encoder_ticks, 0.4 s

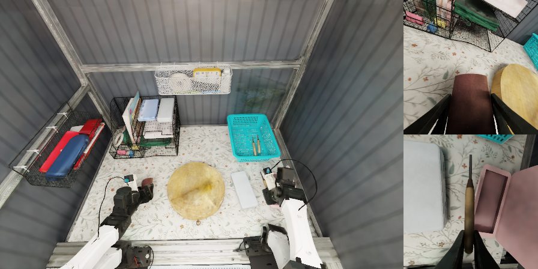R joints -20 49 35 -53 0 -26, 185 -364 95, 36 -11 -93, 10 -98 16, 14. L joints -11 51 12 7 0 -21, 281 244 86, 82 -18 -54, 0 -95 32, 66. Camera -100 -36 899, 65 -3 -76, -8 -100 -3
1820,2604,2449,1445,2048,1749,14,1925,2625,2182,2124,2053,1814,66

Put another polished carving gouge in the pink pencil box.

1717,2628,2407,1541,2061,1730,0,1925,2625,2182,2124,2053,1814,50
